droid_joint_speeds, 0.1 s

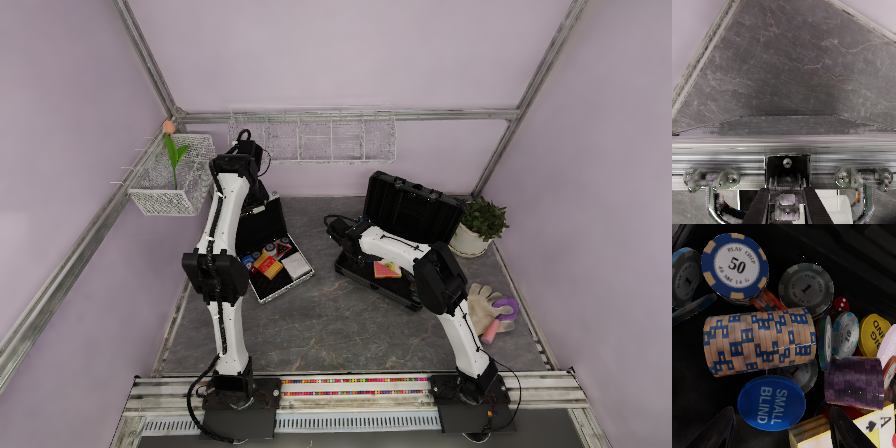R joints 42 130 106 -59 35 45, 411 -70 72, 45 -37 -81, -19 -93 32, 59. L joints -5 122 138 -85 -14 -33, 466 313 255, 35 23 -91, 53 -85 -1, 23. Camera -118 56 879, 63 -1 -78, -2 -100 0

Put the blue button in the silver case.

[-0.01, 0.02, -0.02, 0.06, 0.02, 0.03, 0.35, 0.00, -0.01, -0.02, 0.00, 0.01, 0.00, 0.92]
